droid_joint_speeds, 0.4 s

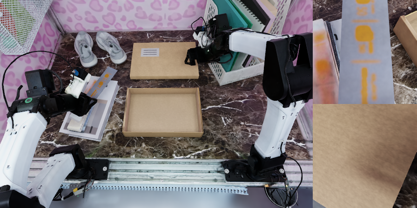R joints 14 114 81 -28 -18 0, 451 -134 81, 37 41 -84, 38 -89 -27, 89. L joints 12 46 32 -42 24 32, 228 279 131, 58 -31 -75, -46 -89 1, 44. Camera -119 1 713, 49 5 -87, 2 -100 -4

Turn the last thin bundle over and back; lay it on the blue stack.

[0.00, 0.00, 0.00, 0.00, 0.00, 0.00, 0.00, 0.26, -0.13, -0.25, 0.22, -0.06, -0.11, 0.57]
